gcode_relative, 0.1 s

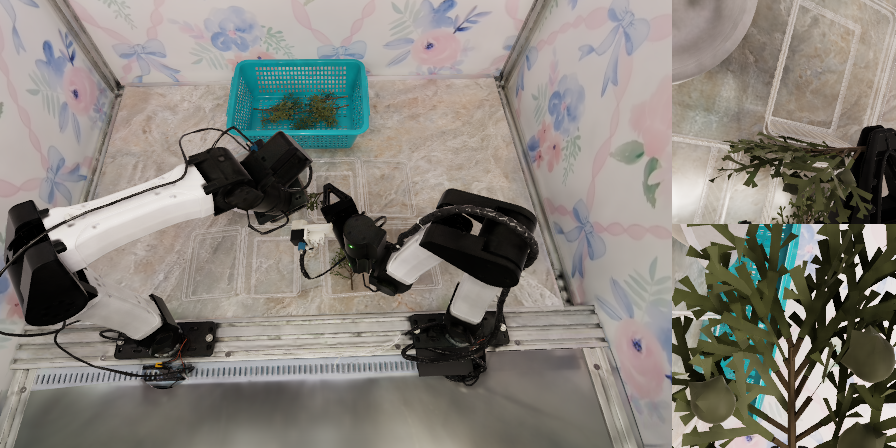R 278 -43 136, 94 34 -9, 1 23 97, 7. L 231 30 171, 41 -26 -88, 24 -89 38, 28. Camera -169 -39 838, 46 -2 -89, -4 -100 0

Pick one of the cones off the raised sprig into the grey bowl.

T1 G91 G1 X0.0 Y0.0 Z0.0 A0.0 B0.0 C0.0 S0.0
T2 G91 G1 X0.9 Y-0.9 Z-2.1 A0.0 B0.0 C0.0 S27.6
